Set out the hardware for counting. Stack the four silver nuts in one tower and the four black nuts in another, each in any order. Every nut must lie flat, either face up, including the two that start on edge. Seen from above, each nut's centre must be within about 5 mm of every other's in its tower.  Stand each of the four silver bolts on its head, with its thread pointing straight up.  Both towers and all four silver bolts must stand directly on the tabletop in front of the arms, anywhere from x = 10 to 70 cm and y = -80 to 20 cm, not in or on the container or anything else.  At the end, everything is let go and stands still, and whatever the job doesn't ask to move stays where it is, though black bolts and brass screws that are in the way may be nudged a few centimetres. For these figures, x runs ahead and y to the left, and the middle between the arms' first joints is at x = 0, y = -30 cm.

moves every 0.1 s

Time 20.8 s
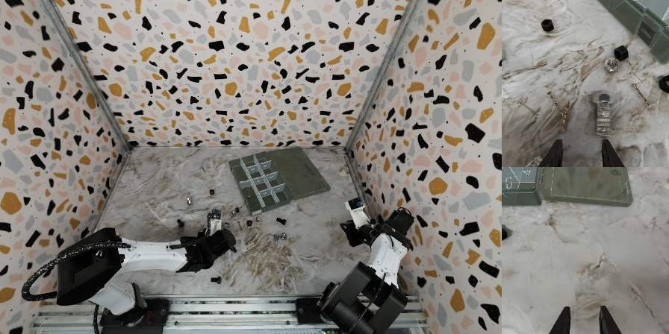C550 R587695347476569568594499533025 L472709348507565576599506486032

L517496494499507493500
L515495495500506493500
L514494495500506494500
L513494496500505494500
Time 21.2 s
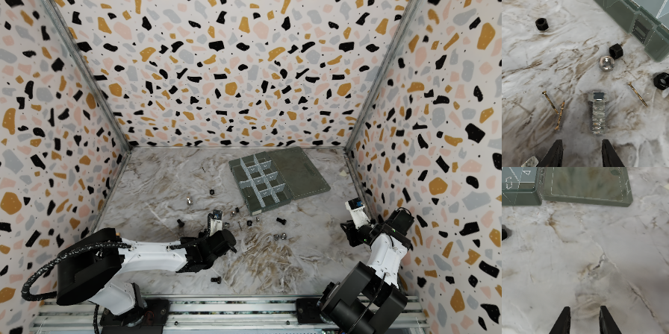C550 R587695347476569568594499533025 L473709348508565575599506484032

L512494496500505494500
L510495497500504494500
L507496498500503496500
L504498499
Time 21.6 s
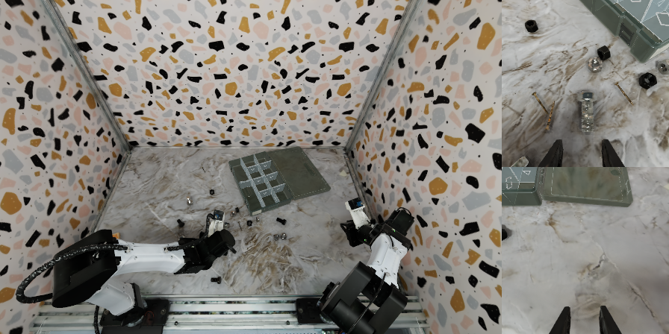C550 R587695347476569568594499533025 L476708347515565575598501480032

L502500499
hold
hold
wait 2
L501510507500499500500
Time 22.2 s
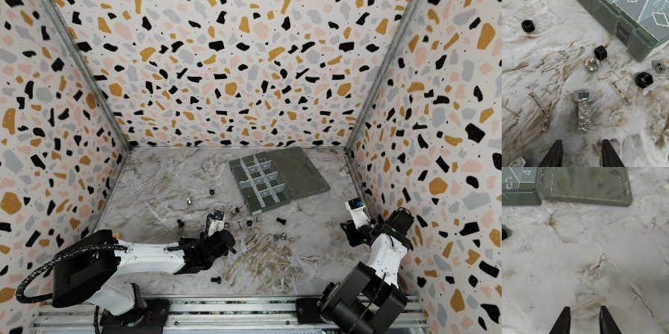C550 R587695347476569568594500533025 L477708346516565574598500479032

L502518512
L503525515500498500500
L501526514
L502520513
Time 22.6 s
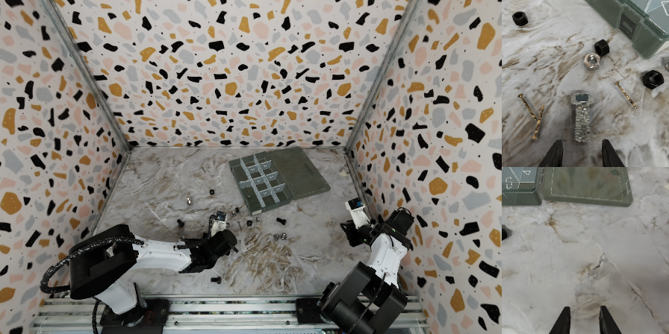C550 R587695347476569568594500533025 L478714349515565574598500480032

L502514512
L501513511
L500513509
L499514508
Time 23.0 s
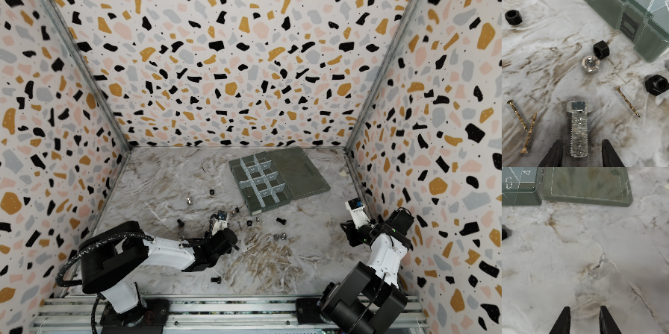C550 R587695347476569568594500533025 L479717351516564575598499480032

L499514507
L498514507
L497513507
L497511505
